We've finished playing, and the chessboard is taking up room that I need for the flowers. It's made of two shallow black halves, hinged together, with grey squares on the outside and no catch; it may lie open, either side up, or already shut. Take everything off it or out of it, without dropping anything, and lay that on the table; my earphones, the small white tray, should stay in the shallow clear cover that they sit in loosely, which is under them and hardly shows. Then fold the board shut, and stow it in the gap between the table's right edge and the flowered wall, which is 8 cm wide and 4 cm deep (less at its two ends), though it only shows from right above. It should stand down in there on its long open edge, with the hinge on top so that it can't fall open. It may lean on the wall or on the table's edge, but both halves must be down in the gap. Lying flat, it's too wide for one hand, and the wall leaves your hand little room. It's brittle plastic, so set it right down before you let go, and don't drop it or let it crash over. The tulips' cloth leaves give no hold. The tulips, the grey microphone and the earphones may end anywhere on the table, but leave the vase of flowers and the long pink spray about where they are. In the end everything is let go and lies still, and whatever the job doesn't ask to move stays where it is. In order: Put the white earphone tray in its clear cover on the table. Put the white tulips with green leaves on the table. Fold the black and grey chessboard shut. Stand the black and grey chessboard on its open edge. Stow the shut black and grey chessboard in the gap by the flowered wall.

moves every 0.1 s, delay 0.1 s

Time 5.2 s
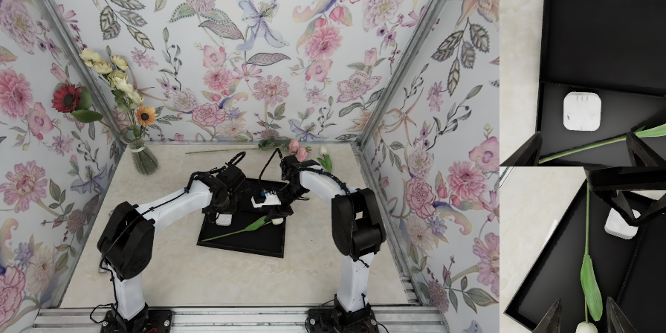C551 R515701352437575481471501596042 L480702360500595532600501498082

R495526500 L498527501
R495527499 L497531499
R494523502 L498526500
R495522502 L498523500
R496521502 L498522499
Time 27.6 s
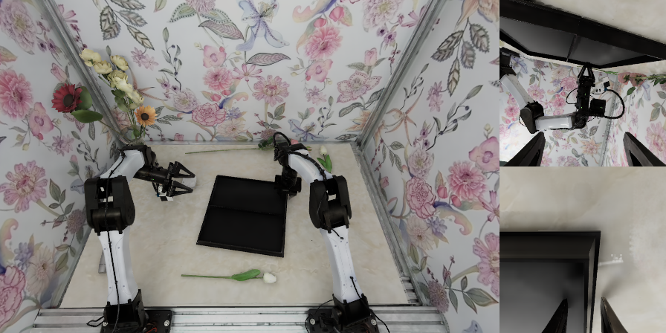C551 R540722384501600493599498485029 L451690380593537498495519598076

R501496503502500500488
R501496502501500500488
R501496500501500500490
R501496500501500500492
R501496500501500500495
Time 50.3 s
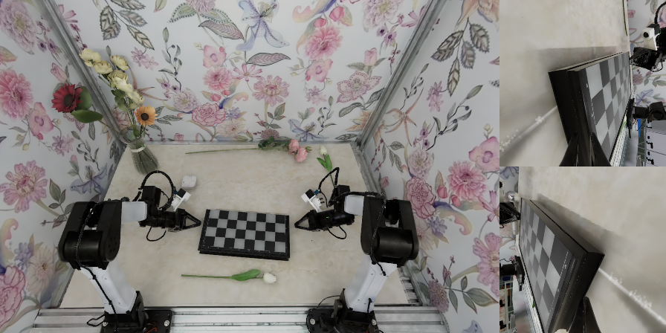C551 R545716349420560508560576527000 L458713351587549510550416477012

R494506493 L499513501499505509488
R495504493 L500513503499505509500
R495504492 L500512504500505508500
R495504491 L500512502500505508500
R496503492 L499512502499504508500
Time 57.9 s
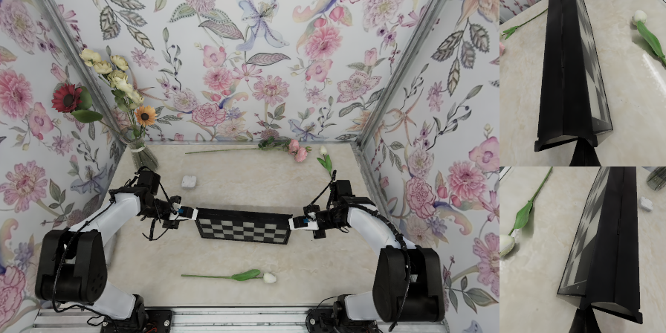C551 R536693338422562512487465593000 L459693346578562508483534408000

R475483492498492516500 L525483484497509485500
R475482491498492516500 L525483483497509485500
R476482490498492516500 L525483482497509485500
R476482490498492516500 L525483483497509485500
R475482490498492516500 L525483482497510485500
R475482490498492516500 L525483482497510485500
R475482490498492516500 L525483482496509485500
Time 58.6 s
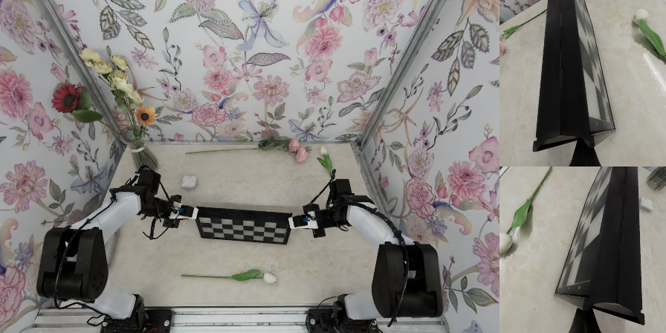C551 R536693339422562512486465593000 L459693346578562508482534408000

R475482490498492516500 L525483482496509485500
R476482490498492516500 L525483483496509485500
R483487494500495511500 L518488489498506489500
R490492498501497506500 L511493494500503494500
R496496498500498503500 L506496497500502497500
R502500499500500500500 L500500498500500500500
R508500498 L501500498
R514499498 L501500498
R521499497499503501500 L501500497
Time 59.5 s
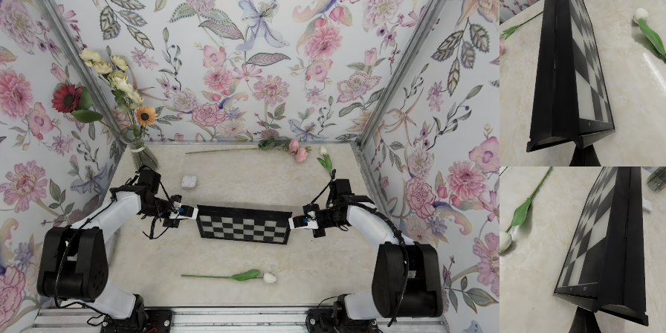C551 R537693339422562512485463592000 L459693346578562508482534408000

R526499497499508501500 L501499497
R518483497495505498521 L501499498
R508468495491502495521 L501500497
R502467496492499495515 L501500497
R499463494489502493521 L501500498
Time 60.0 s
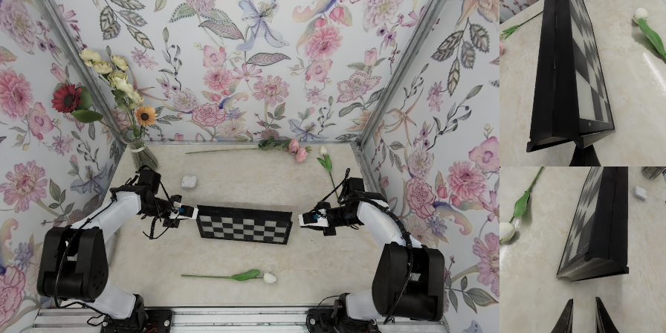C551 R545689340425564516490465593020 L459693346578562508482534408000

R497466489484506491521 L501499498
R487466491483509490525 L501499498
R478470493484511490515 L501499498
R468484494484511491517 L501498498
R464495498486512492510 L501498499
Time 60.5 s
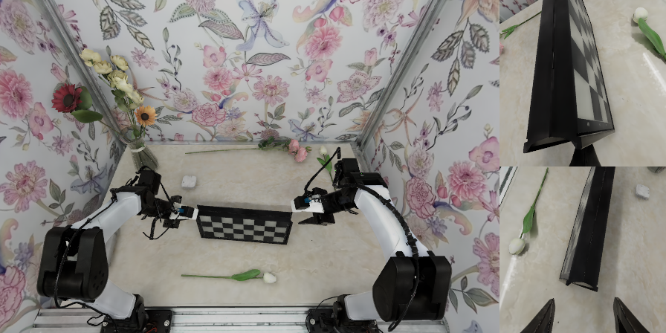C551 R538676340433573510490477597058 L459694346578562507482534408000

R466500503489512493505 L501497499
R465502509491512493510 L501498499
R463501514493512494510 L501498499
R462501516495512494506 L500498499
R461501515495512494510 L500498499
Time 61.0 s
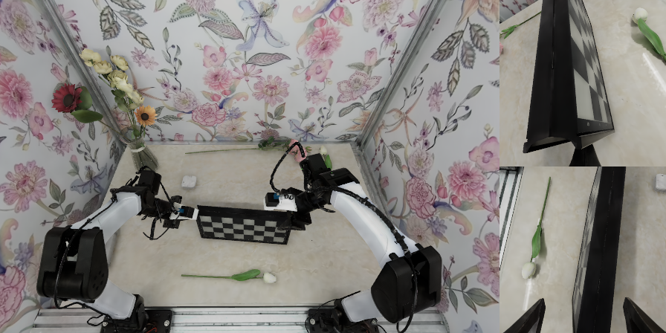C551 R522677338441581503494492600074 L459694346578562507482534408000

R461500516496512495510
R463499516496511496506
R474499514498509497500
R479498513498508497510
R481497512499507498510
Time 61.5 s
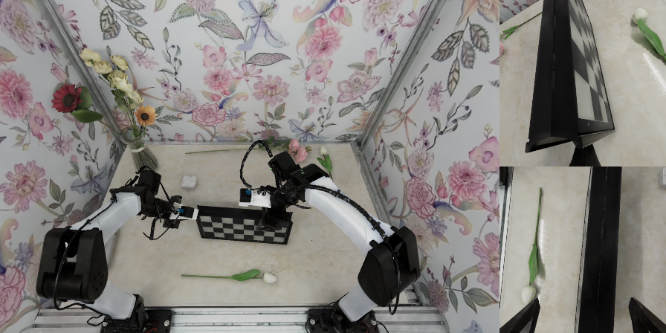C551 R508679340447585502501499600087 L459693346578562508482534408000

R479497511499506498505
R482499509499505498500
R485499508499505498500
R488498508499504499500
R488498507499504499500
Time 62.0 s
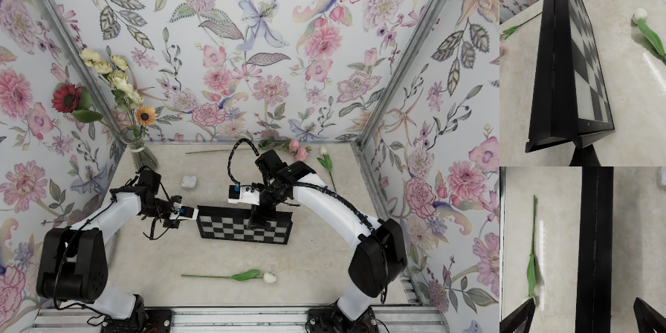C551 R502679342449586502505501600094 L459693346578562508482534408000

R489498506499503499500
R489499505499503499500
R490499505
R493499505
R495498505
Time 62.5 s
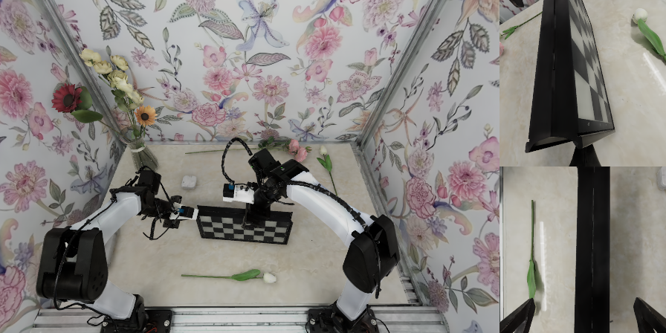C551 R498679343451587502507502600094 L459693346578562508482534408000

R496498505
R497497505
R497498505
R497498505
R497498504
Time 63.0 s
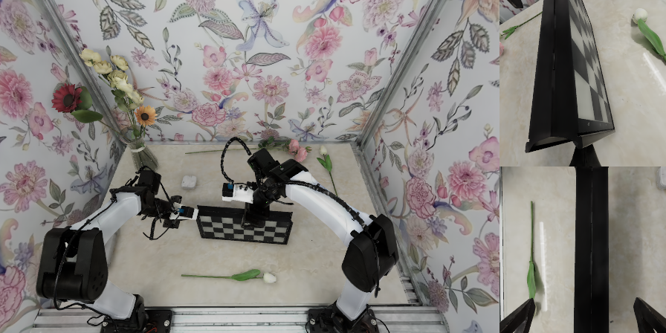C551 R498679343451587502508503600094 L459693346578562508482534408000

R498499502
hold
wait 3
R500509501
R500519501499500500500
R500519501
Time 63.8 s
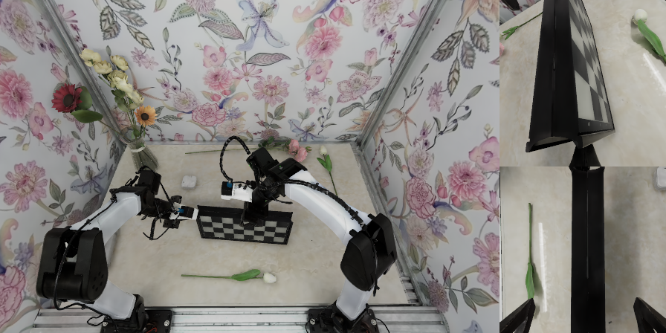C551 R497679344450587503509502600094 L459693346578562508482534408000

R501523500
R501522501
R501522501499500501500
R501516501
R500514502
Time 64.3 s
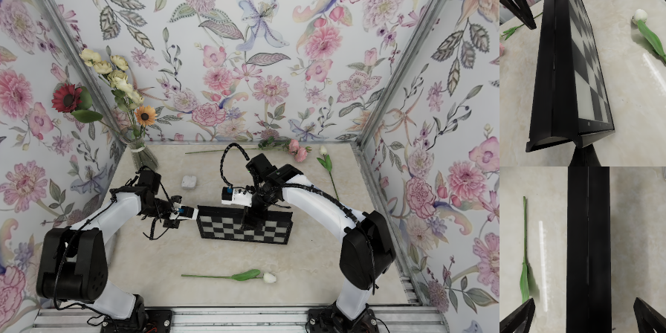C551 R497686344452587501509503600094 L459693346578562508482534408000

R501513501
R502515500498500501500
R502515500
R501515500
R501515499
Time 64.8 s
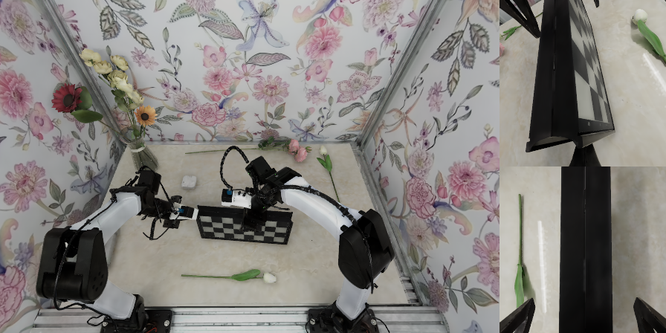C551 R497690344451587502509503600094 L459693346578562508482534408000

R502512499
R502509499
R501507498
R501507497498499501460
R502507497498499501460
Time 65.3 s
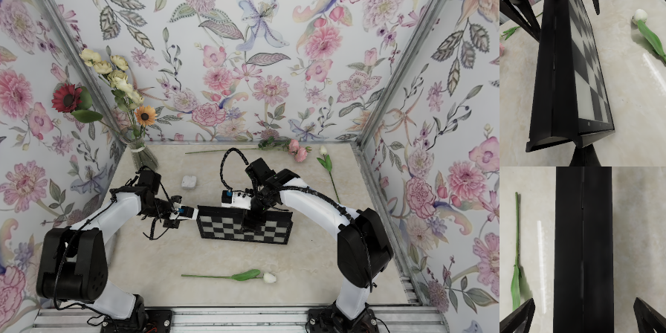C551 R497691345451587502509503600084 L459693346578562508482534408000

R502505497498499501460
R501502499499500501460
R501500501499500501460
R501500500499500501461
R501500500499500501460
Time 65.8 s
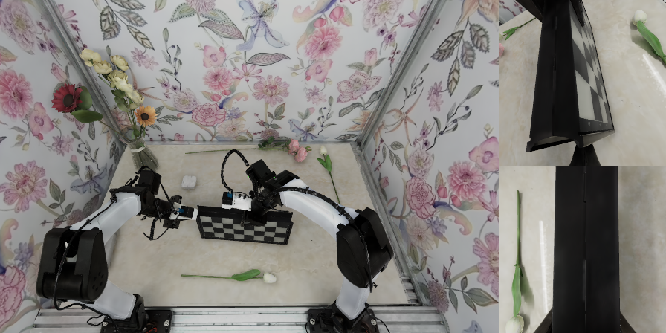C551 R497693344451587500509505599040 L460693346579561507482534408000

R500500500499500500460
hold
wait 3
R500485500500503500490 L494501501
R500470500501505499490 L490500501
R500456500501507499490 L486500501
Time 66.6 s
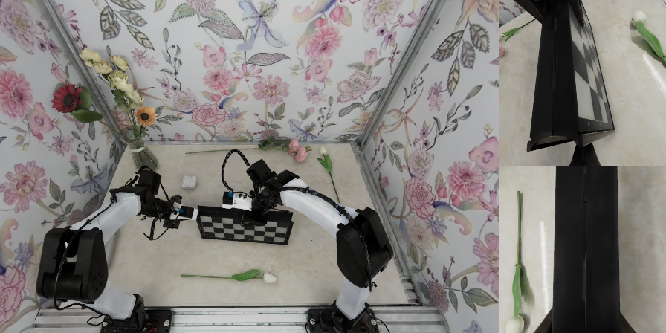C551 R497693344451587499509506599040 L459693345579561507482534408000

R499455502503507499490 L488499502
R496446504506508501490 L487499504
R496441505507509501490 L486499504
R496434503507510501490 L482500505
R495442502507507502490 L486501504
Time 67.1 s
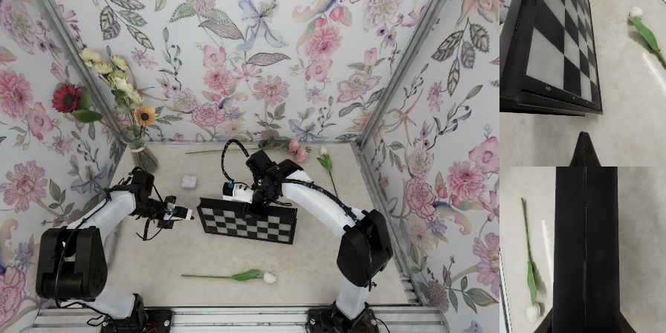C551 R499682344456590501519508598040 L454693345578562508482535408000

R501445501507508502490 L485499502
R508448501506510500490 L483496502
R510450501506510500490 L483495503
R520454506508513501490 L482495502499496499500
R530462509509515500490 L482496501499492499500
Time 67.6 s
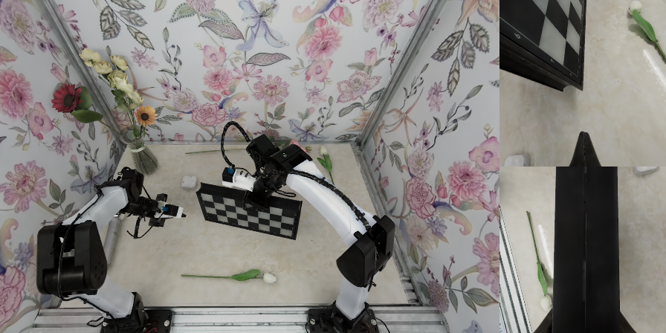C551 R500667345457590507528506596040 L448691347578562509483536408000

R534467508509516499490 L483496501499490499500
R542465510511517500490 L489497499499493499500
R544466509512516501490 L495497499499496499500
R547469508512516501490 L498499500
R535473507512512501490
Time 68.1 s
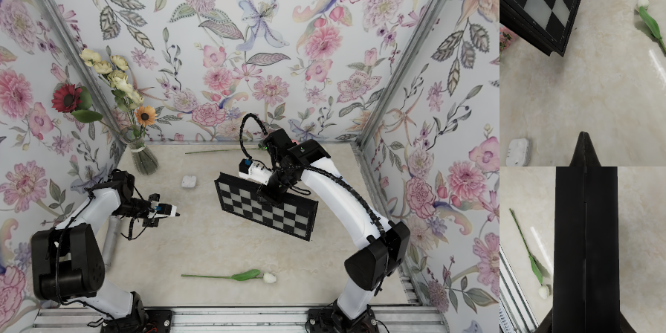C551 R514665348464592514545505589040 L443691347578561514489536407000

R534475508512511500490
R535475509512512500490
R541475510513514500490
R535474509513511500490
R535473510514511499490
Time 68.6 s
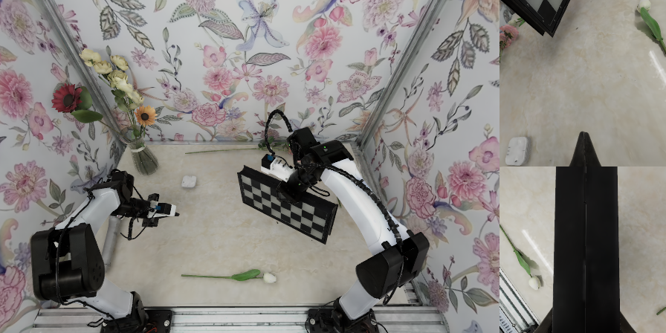C551 R529665351469593520559502581040 L443690347578561515491535407000

R536474512514512499490
R542476512514513498490
R534476511514511498490
R534476512515511497490
R535476514515511497490
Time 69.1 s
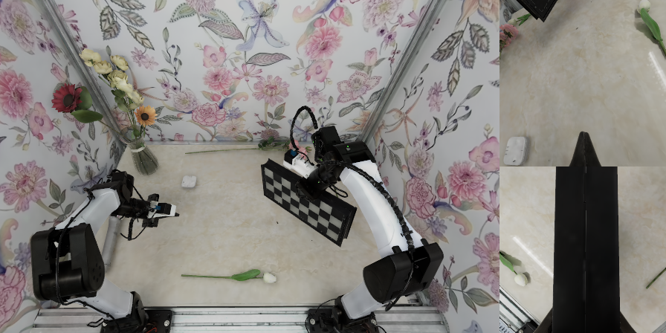C551 R544664354476594525571500570040 L443691347578561515491534406000

R541478516515512497490
R534476515515510497490
R534477516516510496490
R535477516516510495490
R541478518516512494490
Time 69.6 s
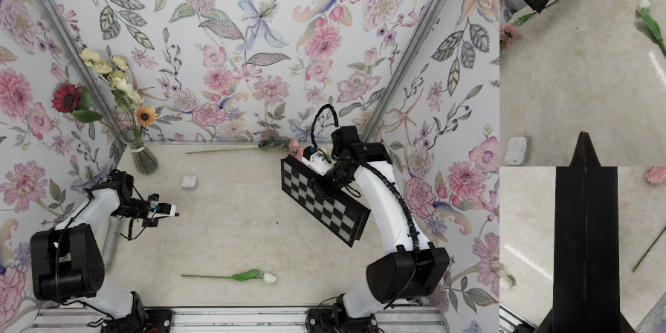C551 R557666357482594529581497559040 L443690347578561515491534407000

R533476516515510495490
R533477518515509494490
R535479519515508494490
R541481522514509494490
R535482521513507494490
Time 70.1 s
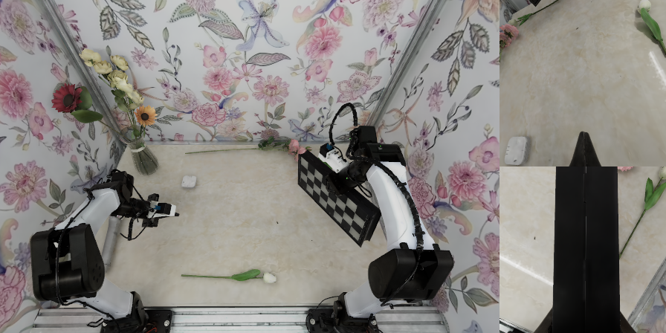C551 R572666360489593535588493546040 L443690347578561515491534407000

R535485523513506493490
R536486526513506493490
R542486529513507493490
R536484526513506493490
R536482528513506492490
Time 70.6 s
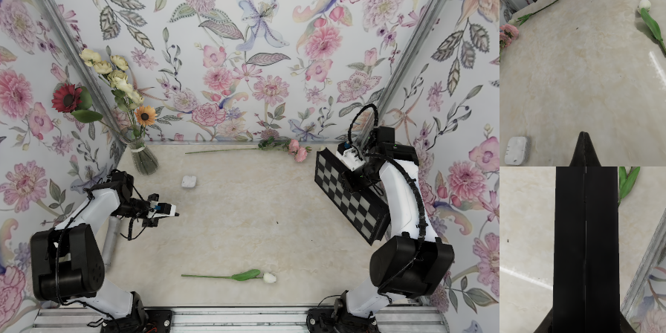C551 R585670364494593535592492538040 L443690347578561515491534407000

R537479530515506492490
R542478533515507491490
R537476530515506491490
R538476530515507490490
R539476531515507490490
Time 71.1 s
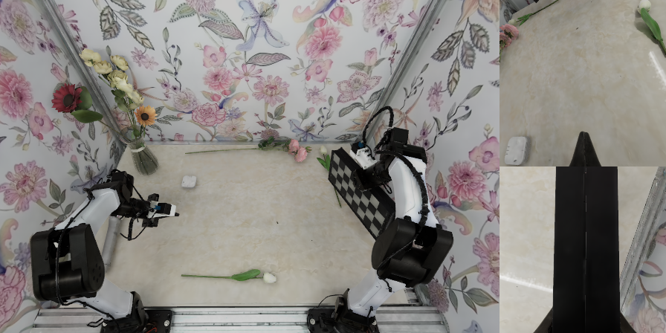C551 R597675369498593536595491529040 L443690347578561515491534407000

R545477534515508489490
R539475531514507490490
R541476531514508489490
R542475531514508489490
R545475533514509488490
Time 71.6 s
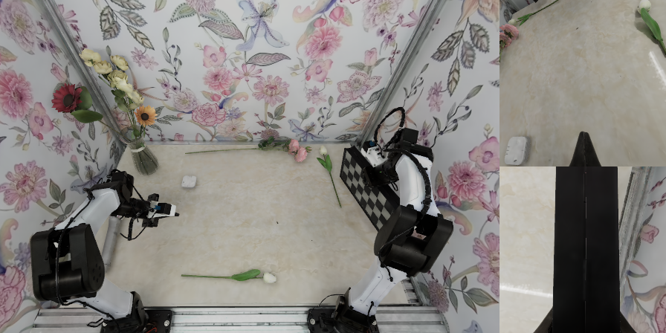C551 R609680375502593537597489521040 L443690347578561515491534407000

R541473530514508488490
R538472528513508488490
R533469526513507489490
R531468525513507489490
R530468523513507489490
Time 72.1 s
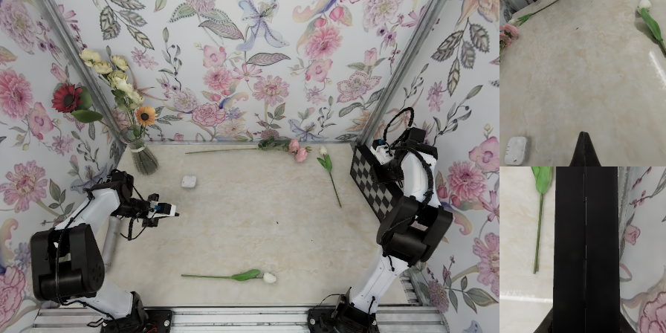C551 R619683381507592538598487514040 L443690347578561515491534407000

R527468521512506489490
R525467521512506489490
R523466520513505489490
R523465520513505489490
R523465519512505489490
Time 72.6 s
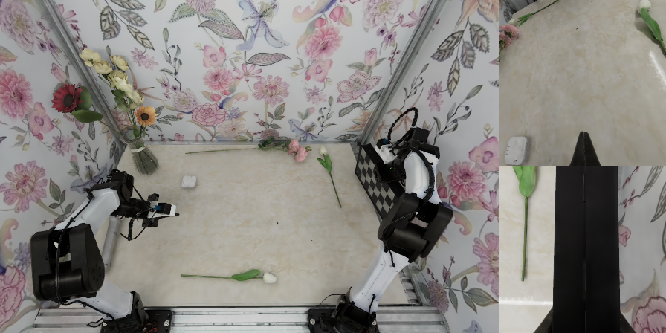C551 R624685383509592538598486511040 L443690347578561515491534407000

R524466520512505489490
R521465519512505489490
R518465517512504489490
R516463516512504489490
R515462516512503489490
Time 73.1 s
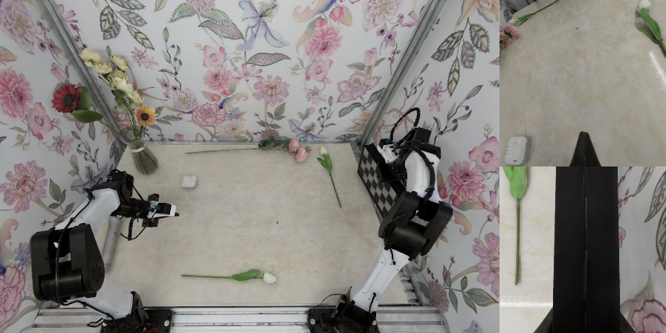C551 R627686384510592538599486509040 L443690347578561515491534407000

R515462516512503489490
R515462516512503489490
R513465515511503490490
R509471512510502492490
R505478506507501495490
R502484502504500497490
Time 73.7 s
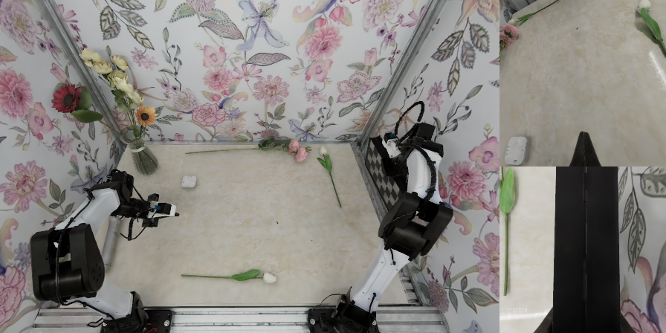C551 R631681388518588543597478504040 L443690347578561515491534407000

R499487499503500498490
R499489500
R499493500
hold
R500503501
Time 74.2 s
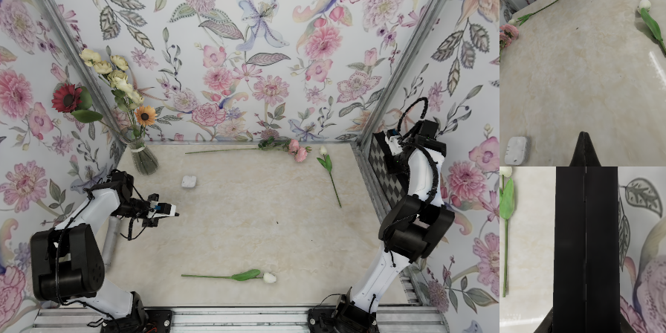C551 R631676387520586546597475503040 L443690347578561515491534407000

R500504501
R500503501
R499515501
R499527500500501500490
R497539499
R496543498
R496537500
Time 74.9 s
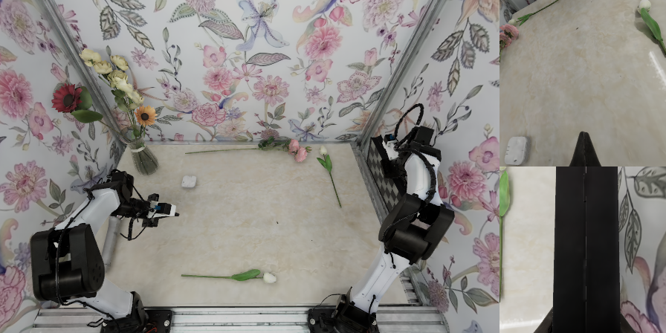C551 R631684387520587546597476503040 L443690347578561515491534407000

R497530504503500499490
R496524505504500498490
R494521505503500499490
R492517504
R491515504
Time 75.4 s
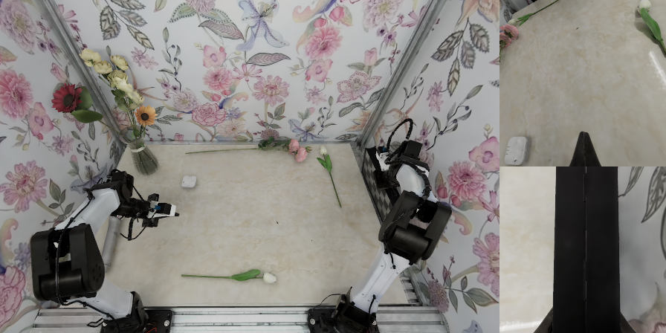C551 R630697386521587545597476501040 L443690347578561515491534407000

R492517502
R493518500
R494519499
R495519499
R495516499
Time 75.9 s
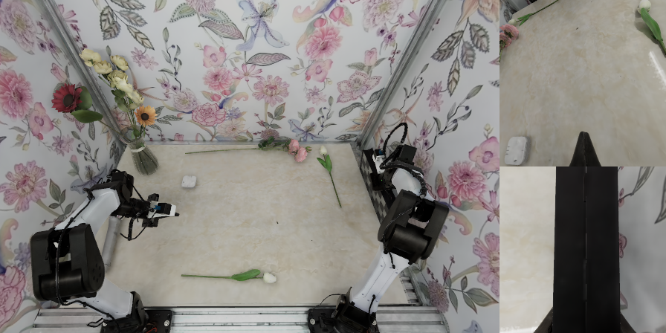C551 R629701387521585547597475501040 L443690347578561515491534407000

R495517499
R495518499
R494520498
R494522497
R494524497497499501490
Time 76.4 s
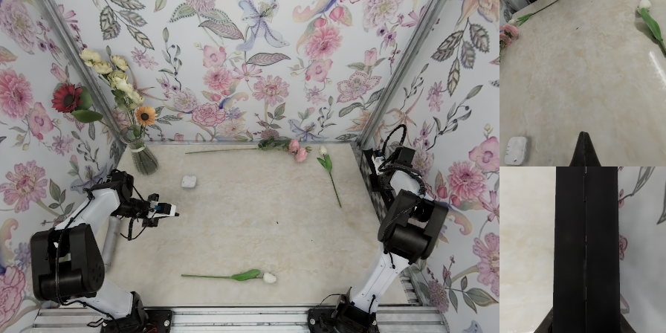C551 R630703388522584549597474500040 L443690347578561515491534407000

R494525497497499501490
R494524497497499501490
R493522497497499501490
R493521497496499502490
R493520497496499502490
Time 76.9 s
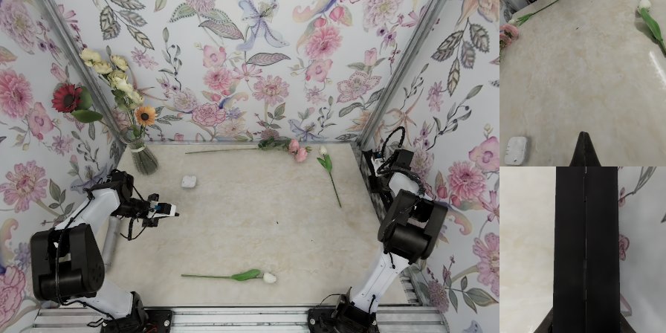C551 R630704388523584550596473500040 L443690347578561515491534407000

R493520497496499502490
R493520497496499502490
R493519496496499502490
R493518496496499503490
R494517496496499503490
R495516496497500504490
